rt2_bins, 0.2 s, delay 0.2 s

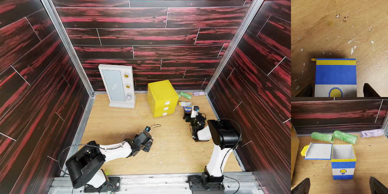R 463 -314 86, 97 -6 -22, -6 -100 -1, 80. L 244 53 42, 50 -28 -82, -49 -87 0, 70. Camera -76 60 882, 66 -2 -75, -2 -100 1

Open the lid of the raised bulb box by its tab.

0 114 148 127 132 143 123 21 123 132 136 129 128 128 51
